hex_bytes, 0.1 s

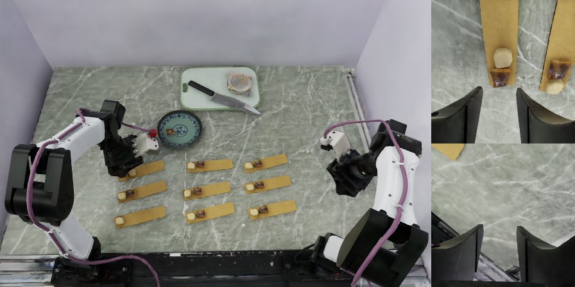R 366 826 377, -30 92 24, 65 1 76, 40. L -259 912 462, 22 97 6, 30 -1 -95, 41. Camera 955, 2 85 52, 100 -3 0

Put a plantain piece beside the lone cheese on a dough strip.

8008008008008008008C57FF7FA805800800800890
